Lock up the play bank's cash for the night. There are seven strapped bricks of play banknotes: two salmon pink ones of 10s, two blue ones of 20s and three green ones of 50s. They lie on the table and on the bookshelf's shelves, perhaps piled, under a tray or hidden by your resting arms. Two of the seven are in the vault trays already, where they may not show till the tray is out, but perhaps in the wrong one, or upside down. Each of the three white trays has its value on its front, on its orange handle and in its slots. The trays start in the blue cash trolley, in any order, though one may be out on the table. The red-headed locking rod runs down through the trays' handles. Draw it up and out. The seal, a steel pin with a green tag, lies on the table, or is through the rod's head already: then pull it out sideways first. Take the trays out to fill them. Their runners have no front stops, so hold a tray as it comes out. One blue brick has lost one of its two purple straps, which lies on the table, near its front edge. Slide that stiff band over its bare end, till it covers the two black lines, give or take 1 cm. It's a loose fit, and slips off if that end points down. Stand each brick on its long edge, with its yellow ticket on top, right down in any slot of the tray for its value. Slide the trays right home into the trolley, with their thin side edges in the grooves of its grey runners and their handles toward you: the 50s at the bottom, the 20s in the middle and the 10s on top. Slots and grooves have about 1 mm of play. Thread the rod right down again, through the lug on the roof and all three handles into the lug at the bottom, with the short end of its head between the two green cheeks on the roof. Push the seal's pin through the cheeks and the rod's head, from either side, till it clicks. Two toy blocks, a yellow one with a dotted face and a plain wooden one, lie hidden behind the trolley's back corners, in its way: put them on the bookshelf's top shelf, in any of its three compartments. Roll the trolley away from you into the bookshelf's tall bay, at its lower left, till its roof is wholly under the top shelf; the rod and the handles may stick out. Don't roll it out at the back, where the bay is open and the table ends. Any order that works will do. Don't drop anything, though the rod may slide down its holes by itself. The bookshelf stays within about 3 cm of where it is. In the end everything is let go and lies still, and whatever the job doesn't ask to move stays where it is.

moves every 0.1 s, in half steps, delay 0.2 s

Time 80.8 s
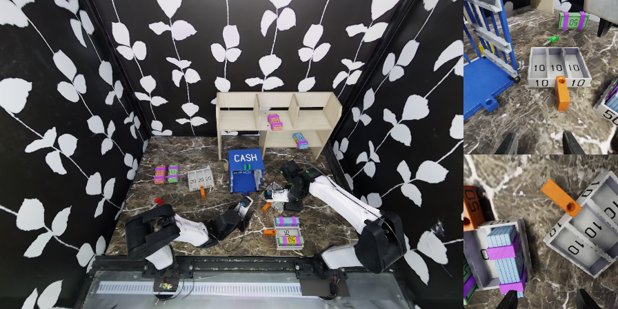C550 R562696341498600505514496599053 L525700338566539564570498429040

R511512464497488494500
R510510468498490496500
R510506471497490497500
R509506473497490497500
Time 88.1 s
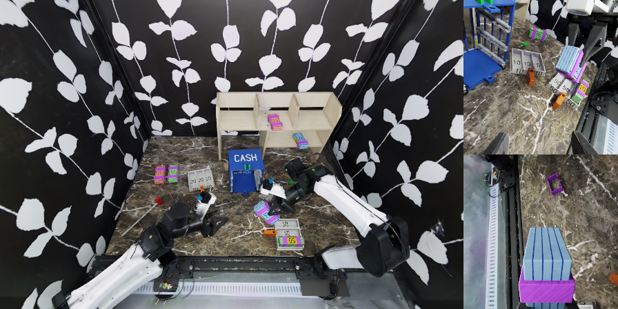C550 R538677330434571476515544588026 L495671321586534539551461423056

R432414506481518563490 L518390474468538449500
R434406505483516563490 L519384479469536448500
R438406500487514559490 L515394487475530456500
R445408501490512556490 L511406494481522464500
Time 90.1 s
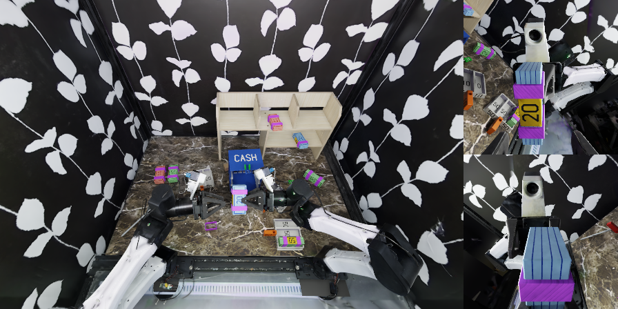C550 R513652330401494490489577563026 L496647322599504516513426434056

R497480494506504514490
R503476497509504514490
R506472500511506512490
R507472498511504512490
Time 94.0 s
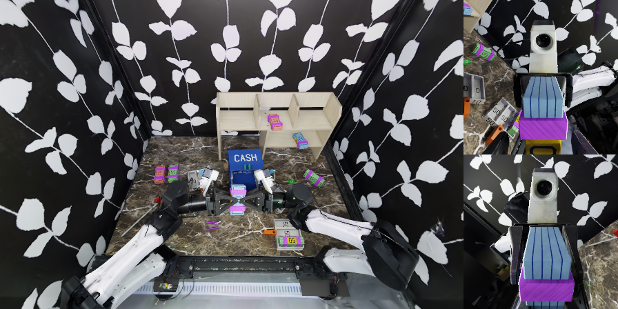C550 R512651329401488491485576564026 L505648326599506516515426434056

hold
L500502500499500501460
L500502500499500501460
L500502500500500500473
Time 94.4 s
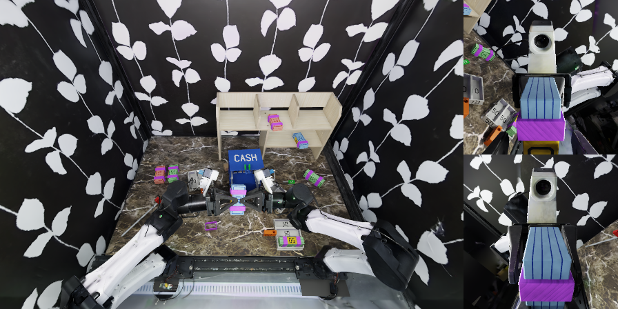C550 R512651329401488491485576564026 L505648326599506516515426434047

L500502500500500500485
L500502500500500500485
L500502500500500500485
hold
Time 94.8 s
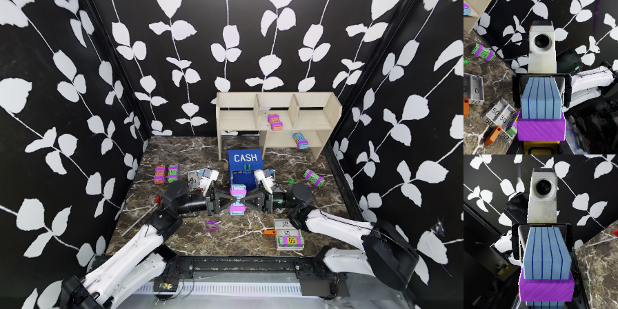C550 R512651329401488491485576564026 L505648326599506516515426434026

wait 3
R500500500499500499524
R500500500499500499524
R500500500499500499518
hold
hold
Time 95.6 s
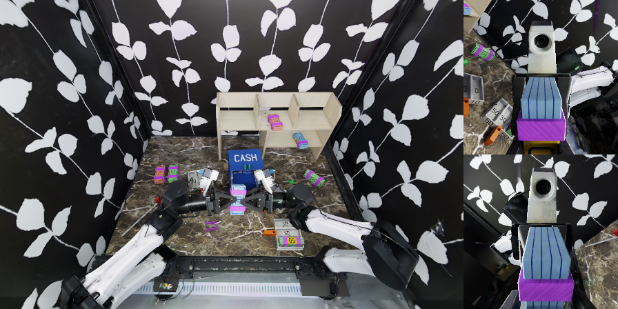C550 R512651329401488491485576564048 L505648326599506516515426434026

hold
hold
R500496500
R529502494503496500500
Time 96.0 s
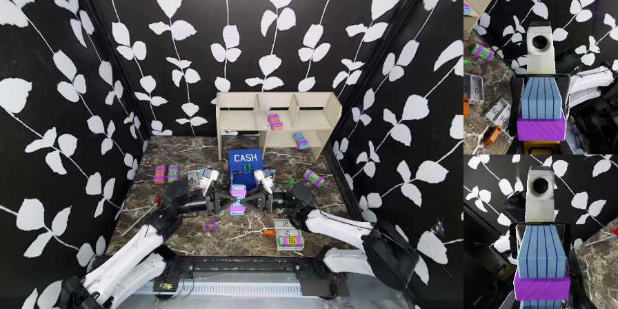C550 R512651329401489492486576563049 L505648326599506516515426434026

R557508487504490498500
R560512484503490497500
R554524503498498490500 L490524508492500512490
R546536523495506482500 L481546515486498522490
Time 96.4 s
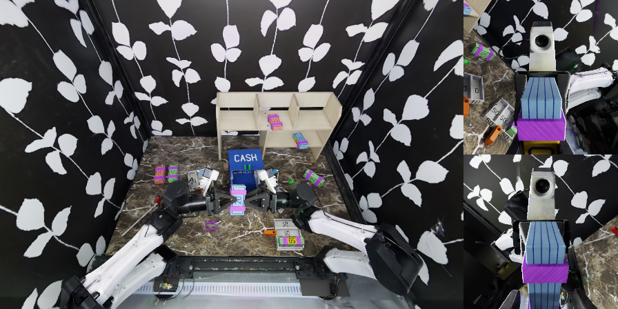C550 R515651329401489491486576563049 L505648326599506516515426435026

R546546542490514478500 L475558518482498526490
R538544545493518472500 L468556530479494529490
R528536544497520470500 L461548537477492531490
R520522537501516472500 L463536532482494526490
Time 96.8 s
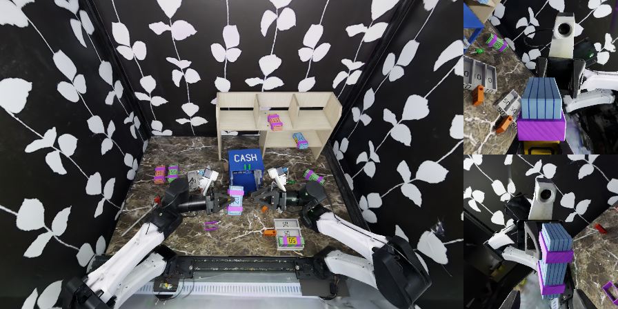C550 R525653333400494496493577564049 L504654328597514518522423440026

R525512547507522471530 L462536533483492528490
R530512559507528468530 L459538536482492529490
R528512555506526473516 L465530533483492525490
R531506561508526470500 L462534542480488528490
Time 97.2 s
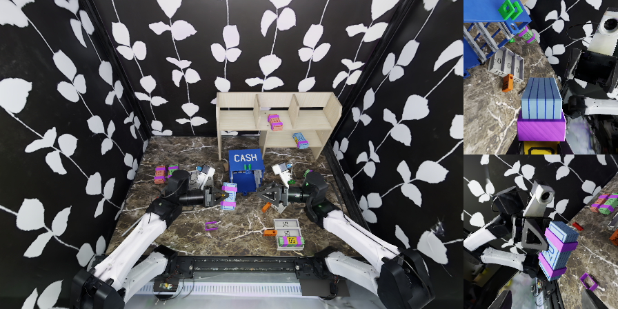C550 R530655340401508507511576564070 L498663338591533523540422453026

R533504565510528468500 L460538545480486531490
R531502561509526473500 L462530542483486528490
R533506568508528470500 L460534545480484528490
R538510575508532467500 L457536547477482531490
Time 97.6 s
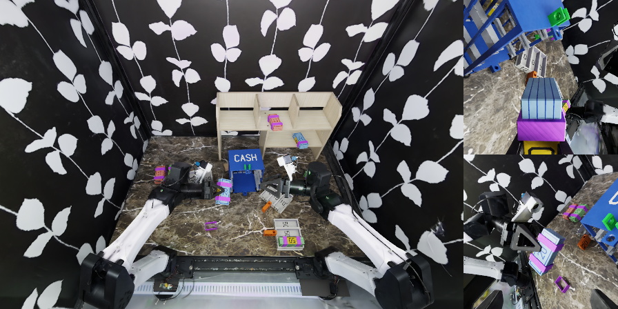C550 R535653349404519523529570565079 L493669346584548526554424464026

R532508566507528471500 L464528540480486525490
R535502569510530471500 L461530543479484529490
R539502576510532468500 L460534545476482532490
R533502568507528474500 L466526537479486527490
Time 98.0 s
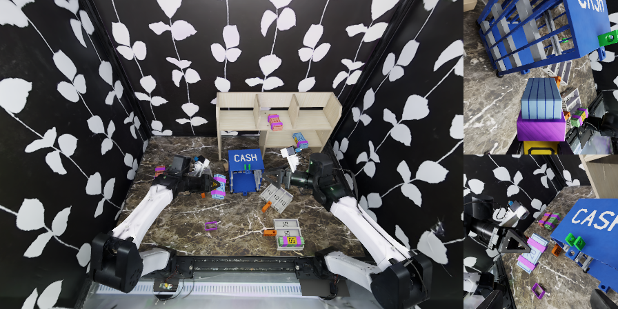C550 R540651357412530537547562562079 L488675355574561528567430477026

R536498573509530473500 L462530539477484528490
R539500579508532470500 L458534538472482531490
R535498572507528474500 L463526532476484527490
R538498577509530473500 L461528535475482528490
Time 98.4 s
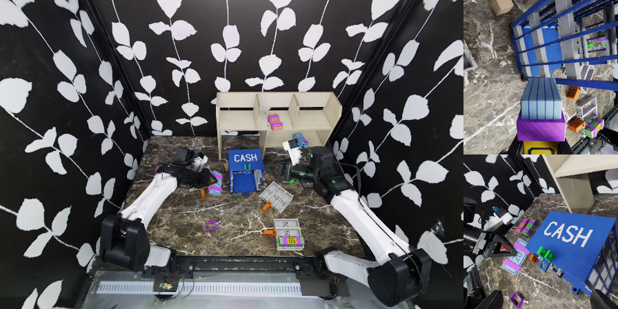C550 R544649366422538550563553557079 L484680363562573527578438489026

R542502581508532470500 L459532530470480530490
R538500575509528473500 L465526527472482526490
R538500580510528471500 L462530527469480528490
R540500584510530471500 L457532523466478531490
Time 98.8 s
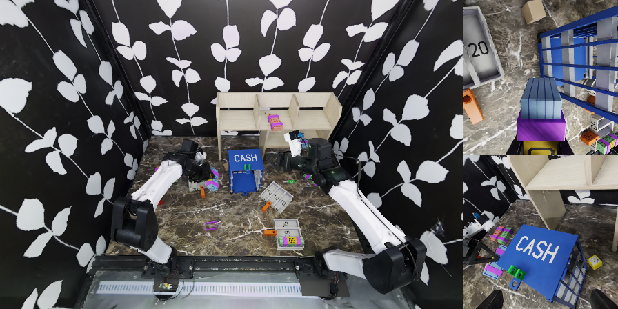C550 R549648376436545562576542549079 L481684371550583524586449500026

R537498582509528473500 L460528520469480528490
R538500586509528473500 L458530519469480528490
R538504589507530471500 L458530516466480529490
R537504585509528473500 L461528516467480527490
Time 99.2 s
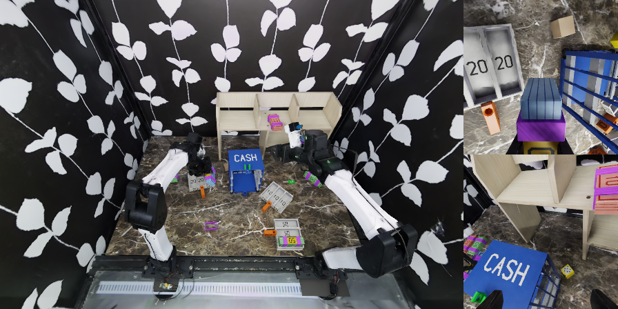C550 R553647386448549570585532541079 L478688379538590520591460510026

R536506589507528471500 L467526524473482524490
R536508586507528471500 L473526524477484520490
R533504583507526474500 L477520528481486518490
R529506564505520480500 L481516515482488514490
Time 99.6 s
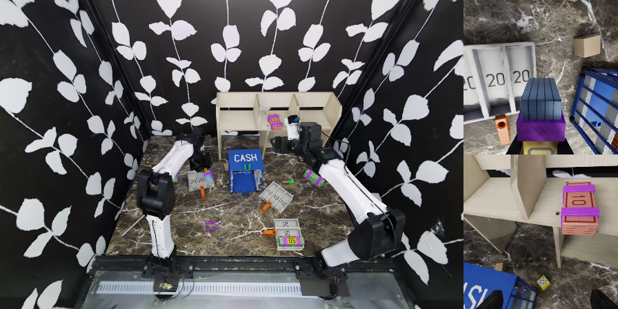C550 R558647399466552578594518528079 L475692388525596514594473521026

R520506553503516484500 L481520497483492509490
R511504548504512487500 L482524481485494508490
R505504548504510490500 L483526477486494506490
R504508544502508491500 L485532478488494505490
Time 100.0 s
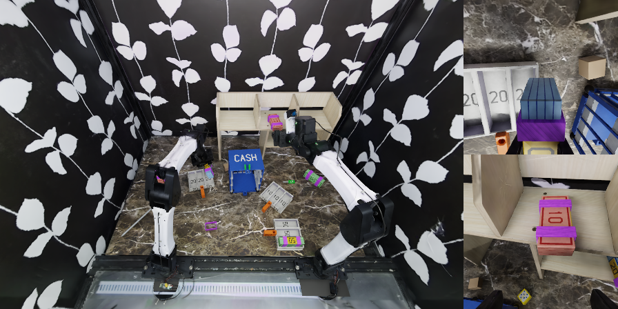C550 R561647407478553582598510520079 L475694394520597513594477524026

R501510538501506493500 L488530478486496504490
R499508534503504494500 L489524482489496503490
R499506531503504494500 L489520485490496502490
R497506533503502494500 L488524484489496503490
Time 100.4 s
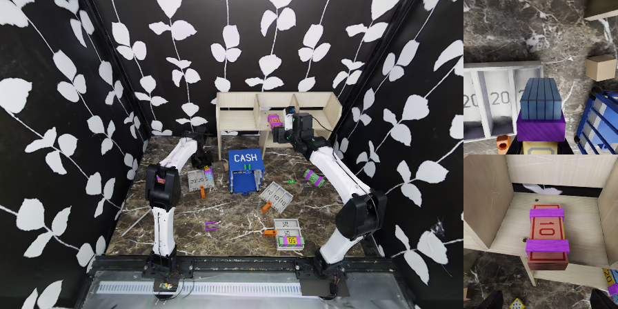C550 R562647412484553583599506515079 L474698394519597512594478525026

R497506533503502494500 L488524481489496503490
R497506527 L488520481489496503490
R498508520 L488518481489496503490
R498506517 L488512481489496503490
